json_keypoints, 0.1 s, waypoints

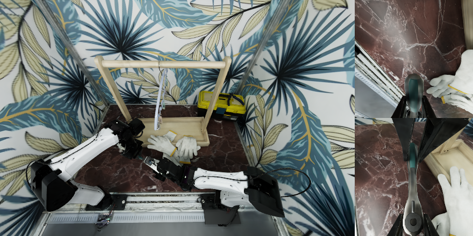R 158 51 134, 44 69 -58, 89 -42 17, 25. L 200 144 150, -13 -12 -98, 91 -42 -7, 20. Camera -40 -60 796, 62 -2 -78, -1 -100 2
{"right": {"points": [105.4, -31.6, 203.7, 137.7, 60.2, 130.0, 178.0, 41.1, 137.8]}, "left": {"points": [215.4, 159.1, 268.1, 217.9, 135.9, 148.7, 181.9, 152.6, 151.3]}}

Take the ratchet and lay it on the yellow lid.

{"right": {"points": [106.8, -27.9, 209.9, 138.2, 66.1, 138.8, 178.3, 48.0, 146.6]}, "left": {"points": [216.6, 159.8, 267.2, 209.7, 140.3, 148.6, 191.7, 148.9, 149.9]}}
